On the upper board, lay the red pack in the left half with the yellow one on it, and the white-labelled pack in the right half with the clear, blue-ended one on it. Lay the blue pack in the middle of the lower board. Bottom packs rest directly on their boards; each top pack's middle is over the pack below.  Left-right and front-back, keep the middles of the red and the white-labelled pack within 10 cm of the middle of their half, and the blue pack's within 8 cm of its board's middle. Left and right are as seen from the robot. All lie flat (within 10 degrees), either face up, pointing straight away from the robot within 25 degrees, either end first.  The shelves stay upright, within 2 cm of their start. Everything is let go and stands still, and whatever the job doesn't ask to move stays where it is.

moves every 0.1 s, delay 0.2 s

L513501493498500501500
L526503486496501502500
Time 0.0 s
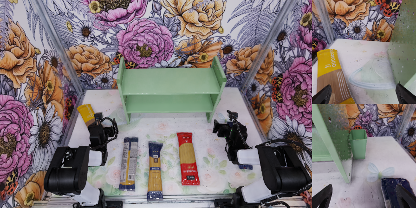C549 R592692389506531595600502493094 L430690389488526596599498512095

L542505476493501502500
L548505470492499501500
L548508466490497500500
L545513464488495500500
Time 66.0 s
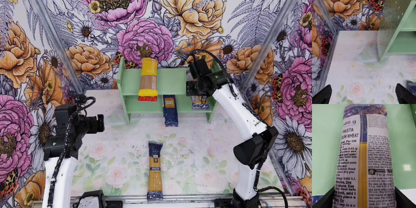C549 R550648404507577563600493497074 L431645362498558582600501502094

R488499510501494508490
R489500510501495508490
R489500509500495507490
R489500508500495507490
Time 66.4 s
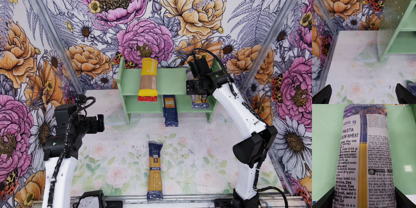C549 R550648406506577564600494498074 L431645362498558582600501502094

R489500507500495507490
R490500506500496507490
R489500506500496507490
R490500506500496507490
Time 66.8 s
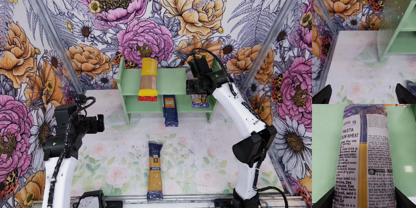C549 R549648407506577564600495498074 L431645362498558582600501502094

R490500505500496507490
R491499503500496506490
R492499502500497504490
R494499500500498502490
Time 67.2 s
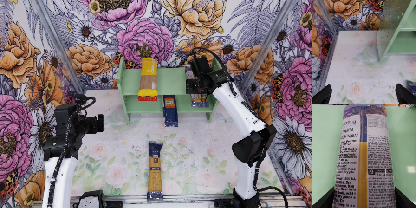C549 R549649408502577564600498499074 L431645362498558582600501502094

R496499499
R498499498
R499499499
hold
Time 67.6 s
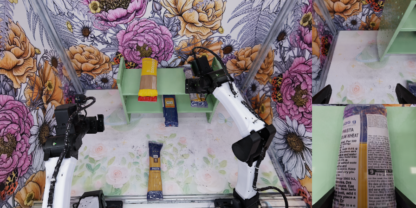C549 R547649409499577564600500501074 L431645362498558582600501502094

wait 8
R500499499500500501521
R500499499500500501521
R500499499500500500519
R502505495
R503509493496500498500
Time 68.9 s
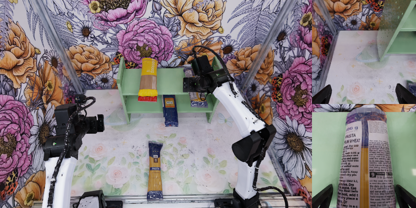C549 R547647410498575566600502501093 L431645362498558582600501502094

R504509493496500498500
R504509493496500498500
R503507494496500498500
R502503495
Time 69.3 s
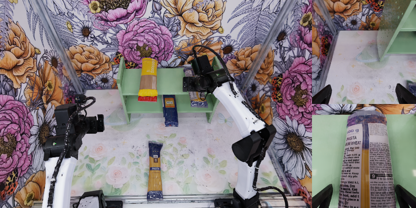C549 R547647410498575566600502501094 L431645362498558582600501502094

R502500497
R501499499
R500498500
R499497500
